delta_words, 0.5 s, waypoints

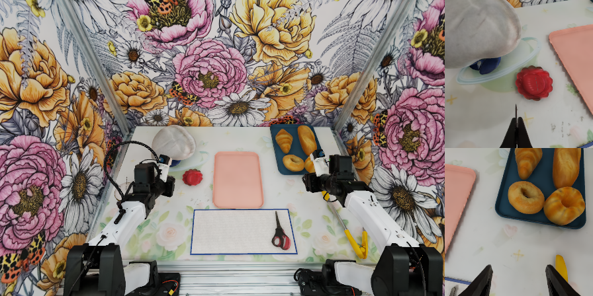R 346 746 472, -11 75 66, 99 0 17, 59. L -214 760 480, 24 63 74, 96 -2 -29, 2. Camera 886, -1 76 65, 100 1 0

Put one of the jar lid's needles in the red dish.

R right 0 open 1 L right 39 down 43 away 56 tipaway 10 ccw 5 tipright 2 close 2
